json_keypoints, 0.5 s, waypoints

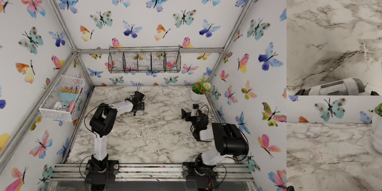R 372 -291 108, 96 13 -24, 13 -99 -3, 93. L 435 99 59, 56 -6 -82, -2 -100 6, 69. Camera -148 28 881, 65 3 -76, 3 -100 -2
{"right": {"points": [256.5, -307.1, 136.3, 364.6, -235.0, 109.9, 379.3, -347.2, 106.0]}, "left": {"points": [367.0, 105.9, 157.4, 434.0, 54.6, 61.2, 435.6, 143.5, 56.1]}}

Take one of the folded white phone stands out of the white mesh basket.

{"right": {"points": [256.5, -307.1, 136.5, 364.7, -235.0, 110.1, 379.4, -347.1, 106.2]}, "left": {"points": [365.0, 104.1, 125.6, 431.5, 73.7, 27.4, 432.4, 122.5, 25.0]}}
